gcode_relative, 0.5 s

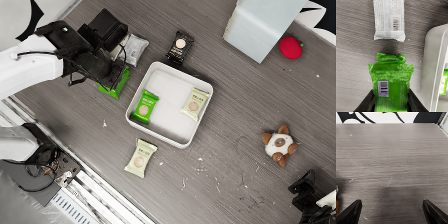R 378 -308 52, 87 -5 -49, -5 -100 2, 85. L 266 289 81, 19 4 -98, 22 -98 0, 39. Camera 145 5 763, 19 15 -97, 62 -79 0

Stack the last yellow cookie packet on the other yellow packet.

T2 G91 G1 X0.1 Y-0.2 Z-6.9 A0.0 B0.1 C0.0 S55.9
